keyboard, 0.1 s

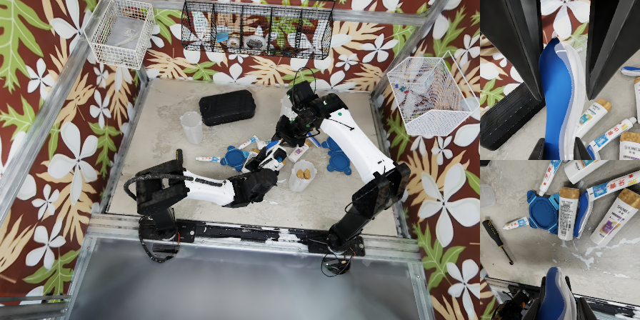R 138 721 455, -43 90 11, 84 44 -32, 31. L 106 762 438, 27 16 95, 83 45 -31, 22. Camera 944, 1 88 47, 100 -2 0

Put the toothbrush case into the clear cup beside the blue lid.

R> x9 L> r1 x4
